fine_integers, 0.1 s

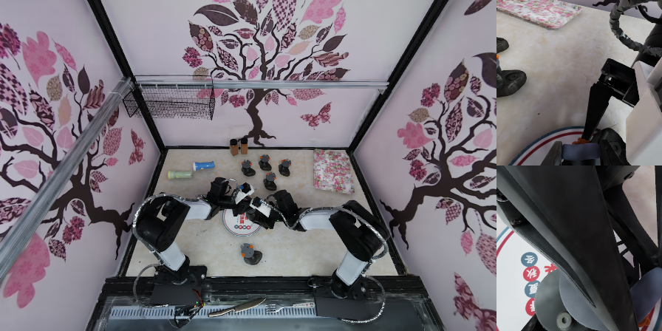R 256 21 54, 20 77 -61, 97 -26 0, 55. L 289 43 102, 23 -88 -41, -95 -30 10, 29. Camera -145 37 903, 63 4 -78, 7 -100 1
25644,2114,5426,-19156,-14715,-9435,5490,28882,4284,10195,17946,-12271,10567,2931

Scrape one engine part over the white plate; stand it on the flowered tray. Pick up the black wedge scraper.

24286,3613,6435,-17996,-14974,-9347,1418,29569,3549,10870,17615,-12456,10982,0
